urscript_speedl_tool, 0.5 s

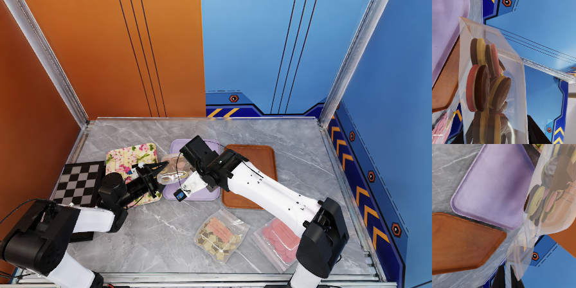R -39 671 451, -16 80 57, -62 -54 58, 6. L -172 712 485, 76 3 65, -19 -94 27, 47. Camera 881, 0 77 64, 100 1 0

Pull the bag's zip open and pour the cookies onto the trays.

speedl(in_tool([0.001, 0.002, -0.003, -0.01, 0.00, -0.01]), a=5) # right
rq_move(189) # right
speedl(in_tool([0.000, -0.012, -0.001, 0.04, -0.01, 0.01]), a=5) # left
rq_move(252) # left
